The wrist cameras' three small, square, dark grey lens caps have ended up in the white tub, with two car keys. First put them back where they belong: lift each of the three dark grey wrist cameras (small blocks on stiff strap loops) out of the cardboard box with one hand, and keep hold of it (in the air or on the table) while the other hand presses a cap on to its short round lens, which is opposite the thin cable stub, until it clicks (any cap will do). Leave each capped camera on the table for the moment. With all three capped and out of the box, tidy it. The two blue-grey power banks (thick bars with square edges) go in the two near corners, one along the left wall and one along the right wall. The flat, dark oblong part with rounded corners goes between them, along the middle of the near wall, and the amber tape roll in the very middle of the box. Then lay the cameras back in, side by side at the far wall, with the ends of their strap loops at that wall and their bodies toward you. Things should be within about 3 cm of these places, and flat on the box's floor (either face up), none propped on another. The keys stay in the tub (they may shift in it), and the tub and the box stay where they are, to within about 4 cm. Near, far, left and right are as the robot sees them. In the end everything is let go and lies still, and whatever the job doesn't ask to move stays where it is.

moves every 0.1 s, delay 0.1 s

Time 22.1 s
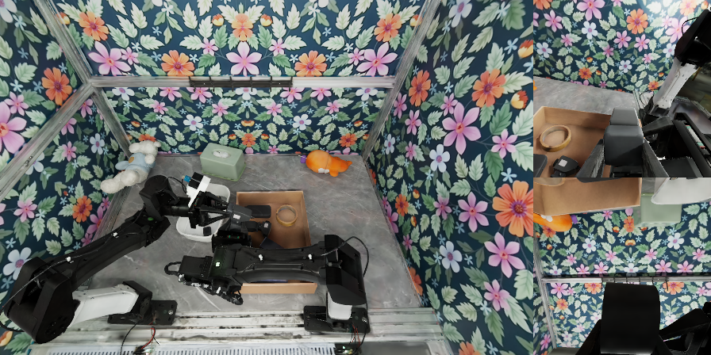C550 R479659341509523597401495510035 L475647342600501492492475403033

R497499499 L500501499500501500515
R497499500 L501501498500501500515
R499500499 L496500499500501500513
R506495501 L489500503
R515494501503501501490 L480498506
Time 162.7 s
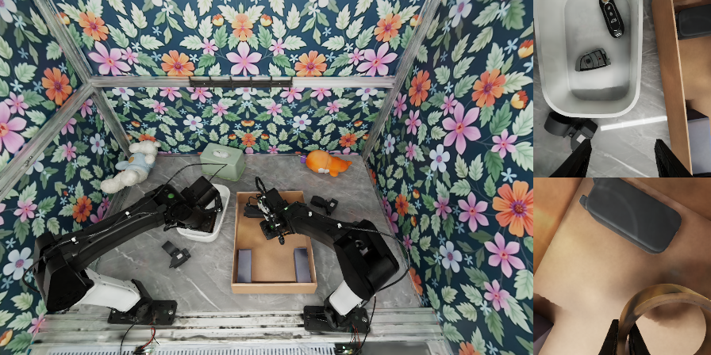C550 R503707358478593531586504551009 L449682350506594532599499483060

R482507469
R489505479
R495510489499502500492
R499514497
R500518497
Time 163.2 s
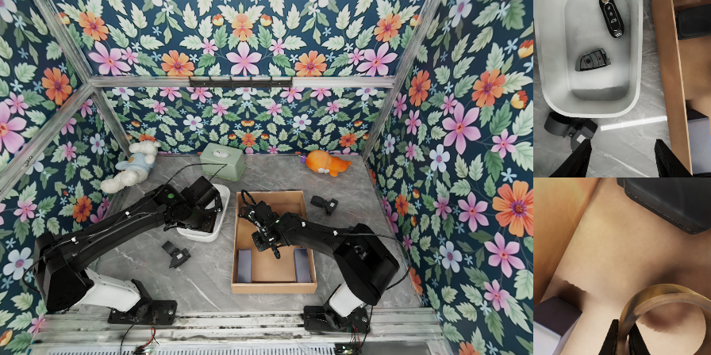C550 R497709349477593529586505550009 L449682350506594532599499483060

R499519496
R498518497
R498518496
R498517496
R499517496
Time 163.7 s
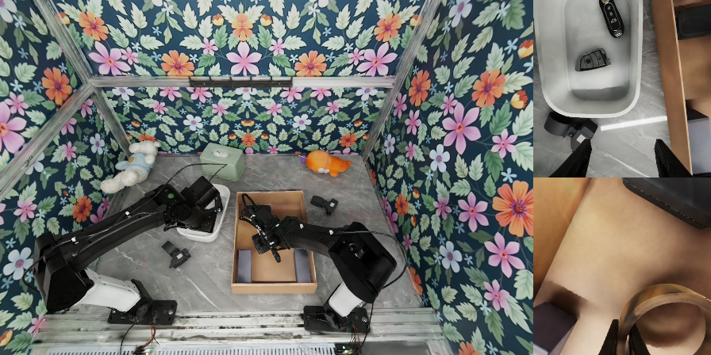C550 R497713349477593530587506549009 L449682350506594532599499483060

R499517496
R499515496
R499512495498499498492
R500510495498499498492
R500509495498499498492
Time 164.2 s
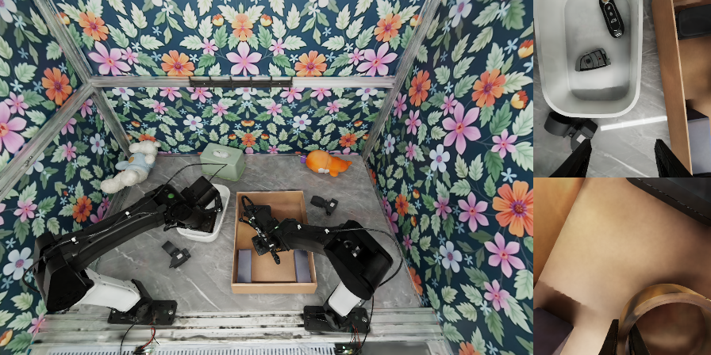C550 R497716349476592530587506549009 L449682350506594532599499483060

R501509495498499498492
R501509494498499497492
R501508495498499497492
R501505496
R502502499
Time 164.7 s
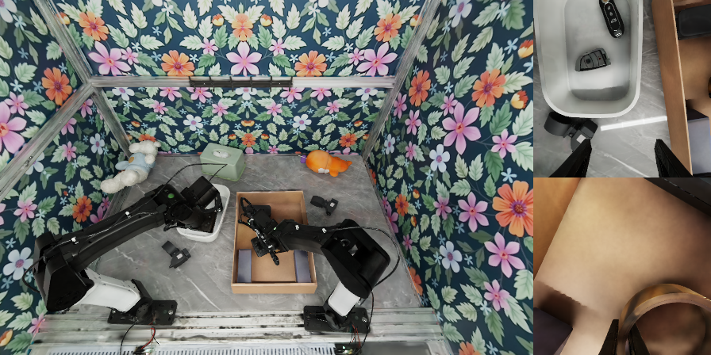C550 R497717348477593529587506549009 L449682350506594532599499483060

R502502499
R502502499
R502502499
R502502499
R502502499
R501502499
R502502499
R502502499
R501501499
R501501499499500500522 L508488501500508503500
R501501499499500500522 L515476502500516505500
R501497499499500500517 L524474508500522507504
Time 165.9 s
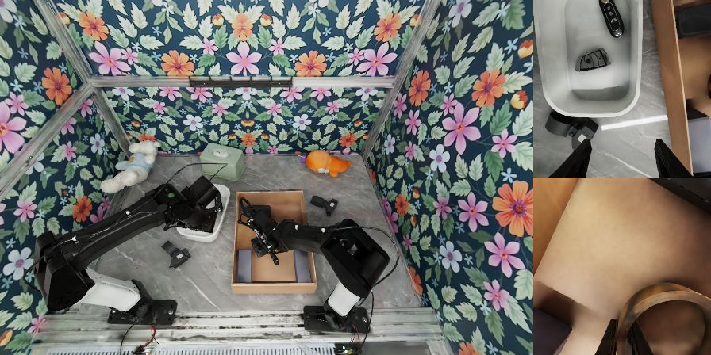C550 R497718347478593528587505550021 L449681351506595532598500481060

R500489501 L528479511500526509500
R500479501 L529492513499528511505
R500468502 L531499516498529512500
R509458505502505502500 L529500516499527510505
R516450511504510504500 L527498515499525509500
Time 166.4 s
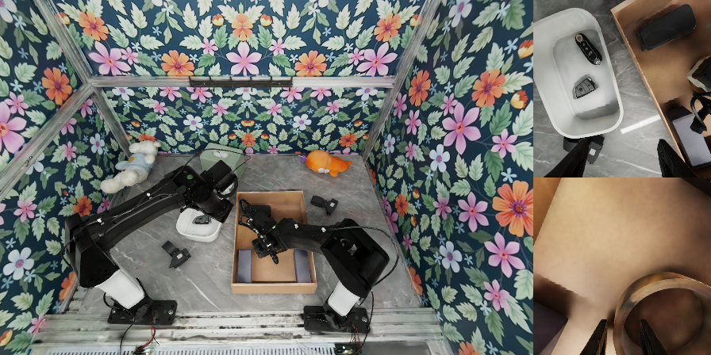C550 R498717346482595525587504549030 L461675359506595530589509454065

R523451512504514503500 L524497512500523508500
R530454513502517502500 L523499511500522507500
R532457512502518502500 L522504511499522507500
R533459510502517502500 L521506510499521507500
R537464510502518502500 L521510511499521507500
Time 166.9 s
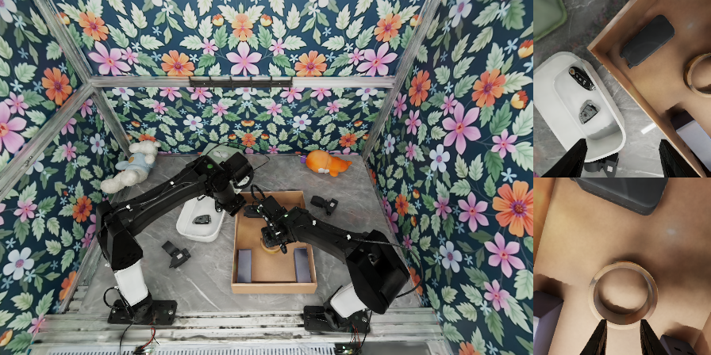C550 R508703349486595529594503534030 L471676366505596529573516434068

R539470511502518502500 L521513510499521507500
R539475512503517502500 L520515509499521507500
R540478512503516501500 L520517509499521507505
R539479513504516502500 L520518509499521506505
R539479515505516502500 L520518510500521506500
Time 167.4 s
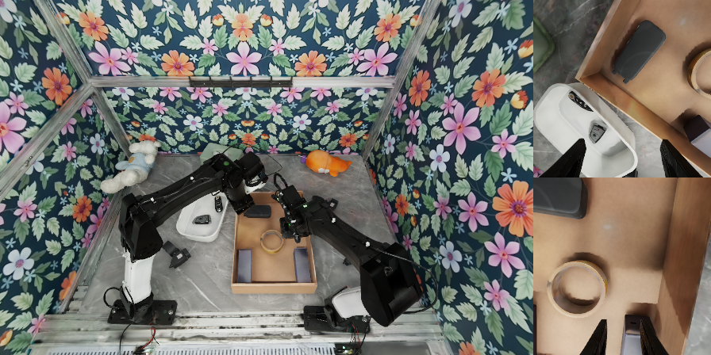C550 R525697352495596528599502511030 L477682372503596526555521419071

R540477515506515502500 L522519511500521505500
R540475516506515502500 L523519512501521505500
R538473516506514501500 L524519512501521504500
R537471516506513501500 L523520512501521505500
R537471515506512501500 L523520512501521505500
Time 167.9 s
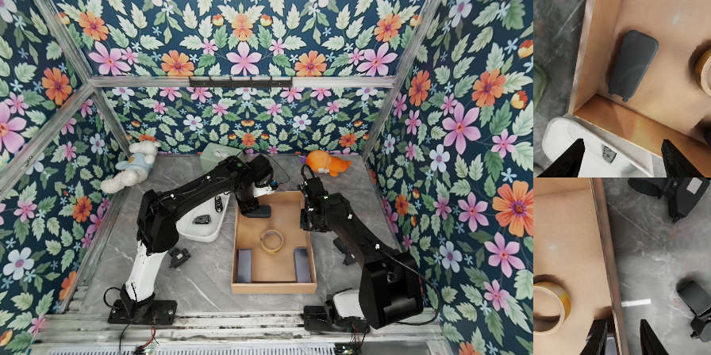C550 R542694356503596528599501487030 L483690377501597524534523409072

R536472513505512500500 L522519512501520504500
R525477510505508500500 L517514508501515503500
R519479509504506500500 L513513506501513503500
R518482508504505500500 L512512505501512502500
R518482509504505500500 L511513505501511502500
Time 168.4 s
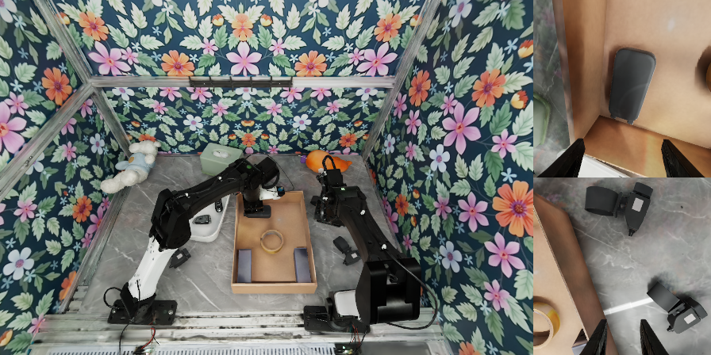C550 R554689359507596528596501472030 L488697380500597524516523404072

R517482509504505500500 L511513505501509502500
R513483509504503500500 L510512504501508502500
R511484509504503500500 L509509504501507501500
R510484508505502500500 L508508503501506501500
R510484508505502500500 L508507503501506501500
